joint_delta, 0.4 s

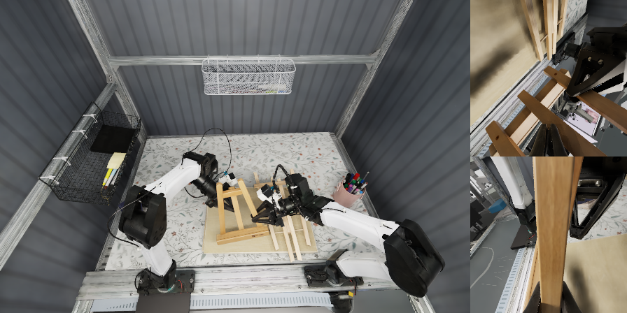R joints 32 72 35 0 -61 -13, 162 -21 178, -17 94 -29, 93 6 -37, 14. L joints -25 100 78 -80 57 1, 197 57 183, -47 -71 -53, -10 -55 83, 0. Camera -130 55 876, 64 -1 -77, -3 -100 -1

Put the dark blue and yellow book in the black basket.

R522521340835515705486 L548442457593346348500
